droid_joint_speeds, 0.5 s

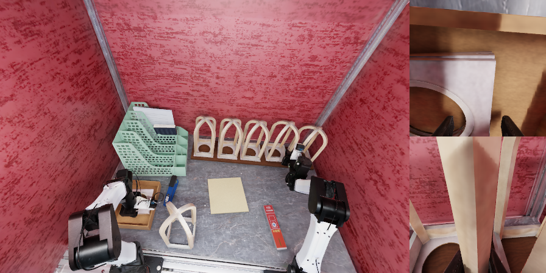R joints -11 125 66 51 -5 1, 583 -405 115, 98 -10 -15, -10 -99 -1, 20. L joints 21 83 44 -51 0 105, 205 384 28, 0 0 -100, -99 -10 0, 45. Camera -78 53 872, 69 4 -72, 9 -100 3

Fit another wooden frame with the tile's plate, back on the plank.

[0.00, 0.00, 0.00, 0.00, 0.00, 0.00, 1.00, 0.00, 0.00, 0.00, 0.00, 0.00, 0.00, 0.49]
